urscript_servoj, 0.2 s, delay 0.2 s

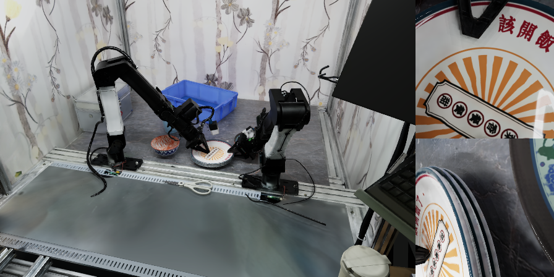R joints 15 62 7 -2 -46 26, 151 -139 24, 17 79 -59, 15 -61 -78, 20. L joints -65 89 36 2 9 10, 126 -38 34, 11 -63 -77, -99 -17 0, 0. Camera -883 -285 732, 83 20 -52, 23 -97 0
servoj([0.2555, 1.0816, 0.1292, -0.0378, -0.8104, 0.4488]) # right
rq_move(201) # right
servoj([-1.1387, 1.5586, 0.6368, 0.0418, 0.1528, 0.1779]) # left
rq_move(255) # left

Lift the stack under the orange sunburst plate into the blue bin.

servoj([0.2091, 0.8517, 0.2629, -0.4528, -0.8933, 0.4197]) # right
rq_move(255) # right
servoj([-1.1979, 1.2562, 0.7283, -0.3936, 0.0281, 0.0390]) # left
rq_move(254) # left
